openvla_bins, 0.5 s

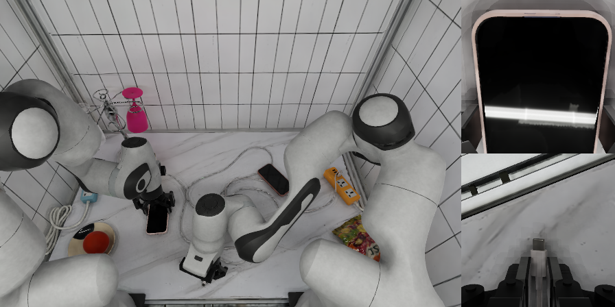R -76 383 811, -9 80 59, -93 -28 24, 11. L -267 214 960, 3 75 66, 100 -7 4, 72. Camera 892, -1 -63 -78

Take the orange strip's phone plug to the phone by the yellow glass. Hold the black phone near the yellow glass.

130 98 107 127 144 144 1 133 107 106 127 125 125 96
